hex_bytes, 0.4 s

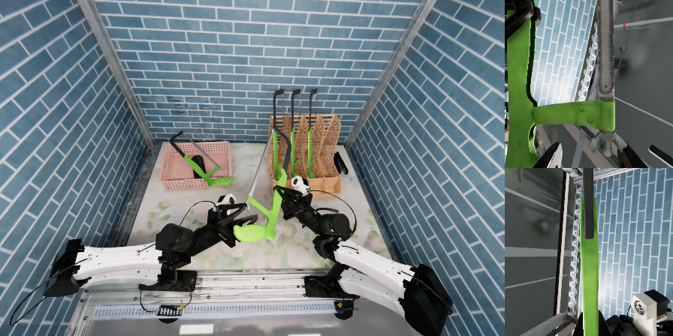R 102 518 336, -77 -49 40, -51 86 7, 8. L 13 479 239, 80 -53 28, -59 -78 23, 47. Camera 882, 4 78 63, 100 -5 0

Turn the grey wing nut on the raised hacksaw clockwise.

8017FA8048037F87F6FFF8137D48168208077FD923
